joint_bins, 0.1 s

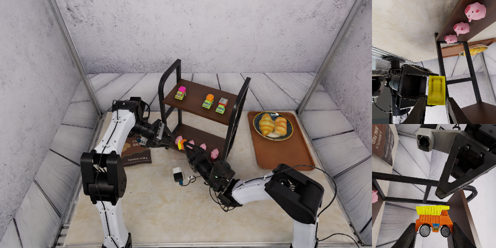R joints 53 111 49 69 14 -102, 349 80 209, 78 61 12, -20 7 98, 42. L joints -5 112 106 -81 54 -84, 365 140 225, -3 -81 -59, 98 -14 13, 26. Camera -147 86 893, 67 0 -74, -1 -100 0

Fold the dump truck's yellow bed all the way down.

128 128 128 128 128 128 92 122 127 135 126 113 120 110
